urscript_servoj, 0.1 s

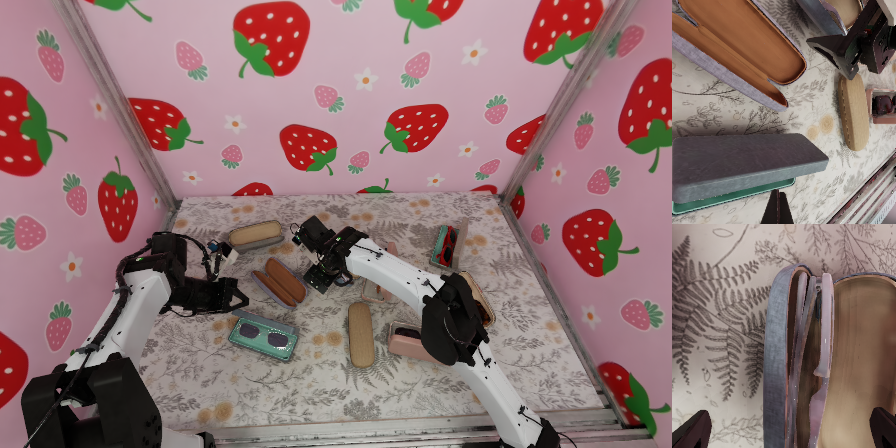R joints 45 144 131 -57 17 -9, 439 58 57, 44 4 -90, 69 -65 31, 94. L joints 10 88 67 -60 40 17, 302 254 144, 22 -62 -75, -23 -78 58, 0. Camera -43 74 805, 65 -4 -76, -4 -100 2
servoj([0.7893, 2.5177, 2.2922, -0.9879, 0.2892, -0.1585]) # right
rq_move(5) # right
servoj([0.1826, 1.5421, 1.1610, -1.0453, 0.6986, 0.2989]) # left
rq_move(255) # left

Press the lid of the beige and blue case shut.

servoj([0.7362, 2.4873, 2.2168, -0.8683, 0.2520, -0.2216]) # right
rq_move(4) # right
